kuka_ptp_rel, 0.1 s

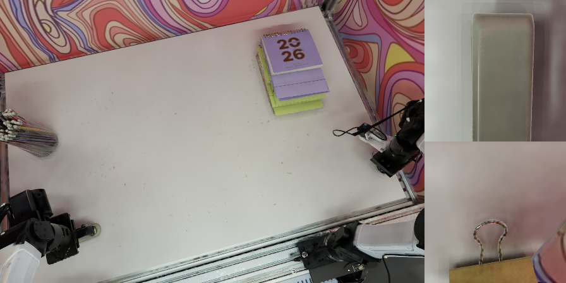R joints -41 96 53 -44 19 -63, 172 -529 24, -18 -27 -95, 38 -91 18, 49. L joints 12 81 41 -50 -11 -84, 200 377 26, -2 17 -98, 99 12 0, 24. Camera 142 4 790, 28 -7 -96, -25 -97 0

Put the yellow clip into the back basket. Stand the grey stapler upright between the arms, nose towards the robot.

R: PTP_REL {A1 0.02, A2 -0.79, A3 1.18, A4 -2.06, A5 0.01, A6 0.01}
R: GRIP(38.2)
L: PTP_REL {A1 -0.03, A2 -0.79, A3 1.40, A4 -2.42, A5 0.00, A6 -0.03}
L: GRIP(11.3)
